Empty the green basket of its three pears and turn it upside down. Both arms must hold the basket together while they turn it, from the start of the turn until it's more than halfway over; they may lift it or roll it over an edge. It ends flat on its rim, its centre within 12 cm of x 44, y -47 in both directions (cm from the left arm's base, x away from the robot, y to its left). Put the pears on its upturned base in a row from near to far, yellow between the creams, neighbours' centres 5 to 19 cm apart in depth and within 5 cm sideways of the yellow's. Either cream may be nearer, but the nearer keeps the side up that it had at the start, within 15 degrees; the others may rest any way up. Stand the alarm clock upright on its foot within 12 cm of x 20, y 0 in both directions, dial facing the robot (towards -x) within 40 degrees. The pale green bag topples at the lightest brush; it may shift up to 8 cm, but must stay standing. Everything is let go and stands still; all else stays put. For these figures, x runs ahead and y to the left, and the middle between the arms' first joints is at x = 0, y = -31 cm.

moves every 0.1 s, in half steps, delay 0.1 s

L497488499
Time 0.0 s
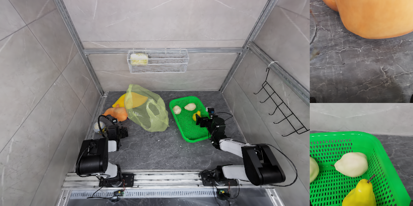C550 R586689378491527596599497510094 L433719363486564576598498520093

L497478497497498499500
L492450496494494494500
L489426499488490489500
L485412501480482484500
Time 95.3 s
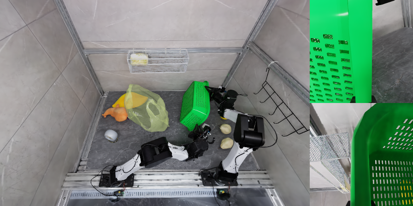C550 R592660417446498584492600497016 L574688355524504597592531476012

R502466493510502509500 L506494500506502506490
R498464494510502505500 L507492502
R496462495509502501500 L507490502
R494462496509502501500 L509490501
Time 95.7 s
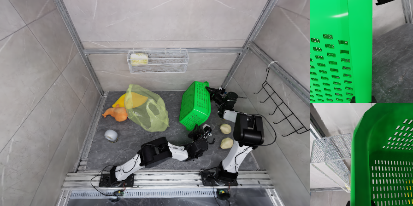C550 R593661417446496584488599497016 L573688355524504597590536477012

R494462496508502499500 L510490499505504496490
R494462496508502499500 L511490501505504496490
R494462496508502499500 L511490501504504494490
R494462496508502499500 L511490501504504494490
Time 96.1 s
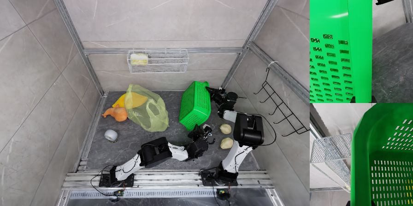C550 R593661417446496584488599497016 L573688355523504597590536477012

R514462491508502499540 L511492501504504499490
R532460487508502499540 L511494501505504503490
R559454480513504494540 L511496501506504506490
R580446475517504488536 L511498501508504510490
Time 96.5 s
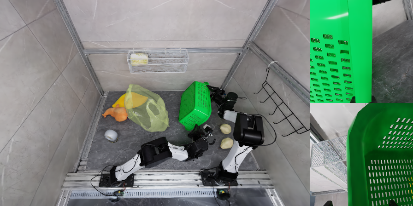C550 R596663416446498584481598490063 L573689355524505597587544476013

R586442473520504483528 L506500500508502510490
R585436471513508475511 L504506501510500516490
R579432471506512468500 L503512501511500520490
R555420475511510465500 L501508504511500513490
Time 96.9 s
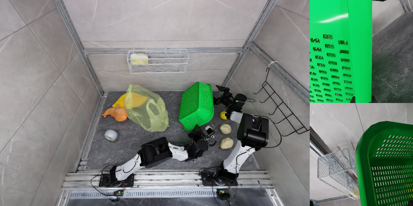C550 R611667413451506587480596482090 L574691355525506597578558476013

R556410473509512457500 L501510504511500515490
R562416471503516453500 L501512502513498519490
R556436452494520449500 L501514502512498523490
R547450433488524447500 L499514503513498525490
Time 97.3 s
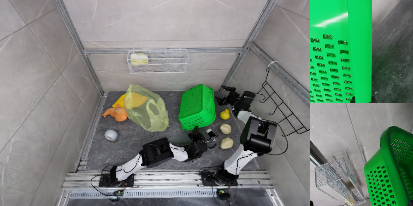C550 R619663410457519588487596473090 L574696355526507596563574478013

R527466417486526446500 L497510505511498528490
R516480410483524444500 L499508503510500528490
R515486432488518453500 L499500503507498515490
R516494434487518454500 L501506502505500515490
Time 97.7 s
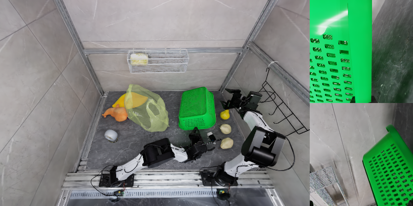C550 R621664397473539588498591459090 L573700354525510596542589480013

R516498429484520453500 L501512504504500520490
R514488441490516457500 L501510504504498511490
R512478435491516454500 L501518504505500515490
R511478431488516451500 L501524504504500520490
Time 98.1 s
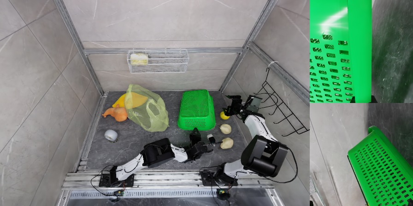C550 R622668388484552584501585448090 L573703354525513596527594480013

R510480442492512456500 L501514504504498511490
R512480437487512456500 L501518504504498513490
R517486431485514455500 L501528504506498517490
R514486442489510460500 L502524506506498511490
